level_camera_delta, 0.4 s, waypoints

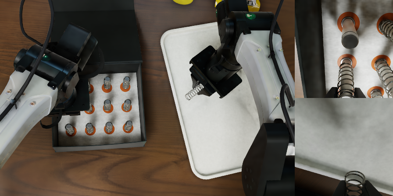R 203 811 230, -19 97 -15, 64 1 -77, 14. L -85 789 179, 1 100 3, 100 -2 9, 14. Camera 872, 10 96 24, 99 -11 0

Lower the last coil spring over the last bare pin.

R414422459464548574486 L501513497497500501513
